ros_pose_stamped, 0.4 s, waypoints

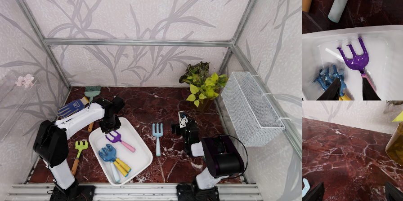R 377 -252 82, 92 16 -36, 21 -97 11, 94. L 296 149 105, 7 10 -99, 49 -87 -5, 35. Camera -135 -66 884, 64 -1 -77, 0 -100 1
right_pose: {position: {x: 0.3772, y: -0.2520, z: 0.0819}, orientation: {x: -0.815, y: -0.116, z: -0.567, w: 0.015}}
right_gripper: {position: 0.0938}
left_pose: {position: {x: 0.2962, y: 0.1491, z: 0.1053}, orientation: {x: -0.966, y: -0.251, z: -0.049, w: 0.041}}
left_gripper: {position: 0.0350}

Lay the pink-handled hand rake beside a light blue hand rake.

right_pose: {position: {x: 0.3773, y: -0.2520, z: 0.0820}, orientation: {x: -0.815, y: -0.116, z: -0.567, w: 0.015}}
left_pose: {position: {x: 0.2542, y: 0.0733, z: 0.1099}, orientation: {x: -0.890, y: -0.452, z: -0.052, w: 0.028}}
left_gripper: {position: 0.0357}
